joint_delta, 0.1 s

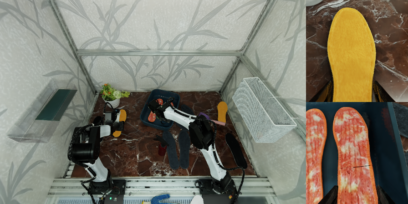R joints 42 133 110 -53 31 62, 433 -43 68, 49 -26 -83, -42 -91 3, 57. L joints 3 99 42 5 3 5, 394 302 23, 60 -6 -80, -9 -100 0, 60. Camera -115 52 889, 64 0 -77, 0 -100 0

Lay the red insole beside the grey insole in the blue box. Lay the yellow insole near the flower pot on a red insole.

R503519487533488513495 L500500500500500500494
